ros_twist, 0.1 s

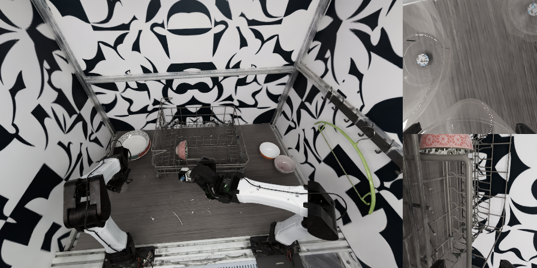R 293 -28 228, 90 9 -42, 43 -1 90, 37. L 317 417 57, 8 42 -91, 98 -22 -2, 69. Camera -125 10 862, 68 -5 -73, -8 -100 -1

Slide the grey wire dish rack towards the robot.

right_twist: {linear: {x: 0.070, y: 0.010, z: -0.032}, angular: {x: 0.01, y: -0.02, z: 0.03}}
right_gripper: {position: 0.037}
left_twist: {linear: {x: 0.000, y: 0.000, z: 0.000}, angular: {x: 0.00, y: 0.00, z: 0.00}}
left_gripper: {position: 0.055}
